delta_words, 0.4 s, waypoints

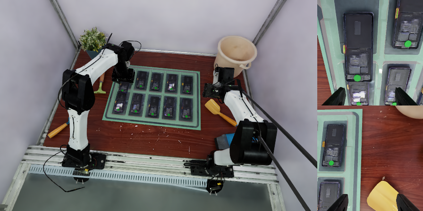R 293 750 501, 4 83 55, 99 2 -10, 62. L -169 771 568, 1 100 7, 100 0 -9, 63. Camera 872, 2 88 48, 100 -2 0

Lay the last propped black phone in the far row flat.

R right 0 tipaway 0 close 1 L left 16 down 31 away 25 cw 1 close 1
